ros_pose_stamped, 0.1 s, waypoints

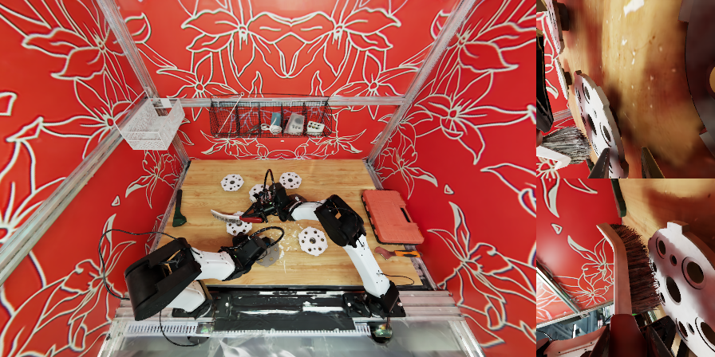R 311 169 82, -30 94 -18, -15 -24 -96, 30. L 246 188 25, 79 18 -59, -58 -11 -81, 23. Camera -60 64 791, 64 1 -76, 0 -100 -1
right_pose: {position: {x: 0.3108, y: 0.1690, z: 0.0818}, orientation: {x: -0.768, y: -0.036, z: 0.169, w: 0.617}}
right_gripper: {position: 0.0301}
left_pose: {position: {x: 0.2460, y: 0.1881, z: 0.0245}, orientation: {x: -0.689, y: 0.565, z: -0.279, w: 0.358}}
left_gripper: {position: 0.0231}

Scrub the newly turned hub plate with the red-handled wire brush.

right_pose: {position: {x: 0.3097, y: 0.1699, z: 0.1246}, orientation: {x: -0.765, y: -0.039, z: 0.167, w: 0.621}}
right_gripper: {position: 0.0000}
left_pose: {position: {x: 0.2384, y: 0.1829, z: 0.0518}, orientation: {x: -0.691, y: 0.554, z: -0.287, w: 0.366}}
left_gripper: {position: 0.0359}
